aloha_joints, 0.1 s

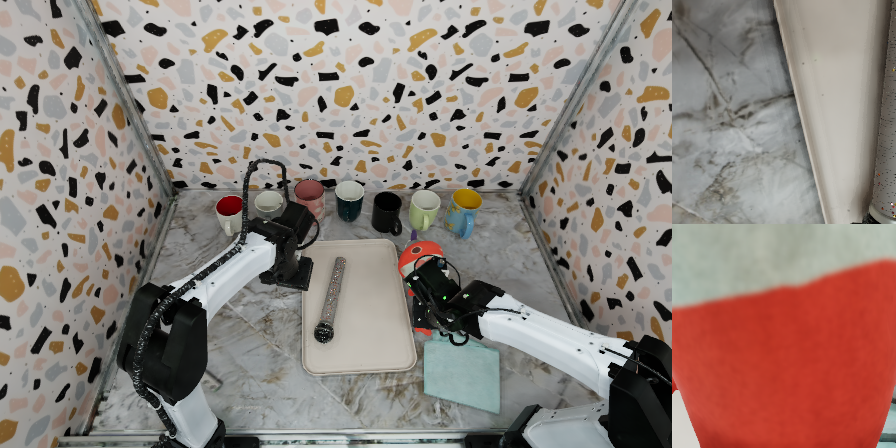R joints 39 80 51 -41 19 41, 265 -159 109, 46 -5 -89, -9 -100 1, 42. L joints -26 99 78 -56 -5 -14, 338 156 128, 25 -3 -97, -19 -98 -2, 59. Camera -120 64 882, 64 -2 -77, -1 -100 1
[-0.454, 1.730, 1.366, -0.970, -0.088, -0.249, 0.62, 0.678, 1.394, 0.893, -0.722, 0.334, 0.718, 0.44]

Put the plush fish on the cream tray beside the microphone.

[-0.426, 1.673, 1.326, -0.982, -0.068, -0.211, 0.63, 0.778, 1.480, 0.965, -0.715, 0.408, 0.849, 0.00]
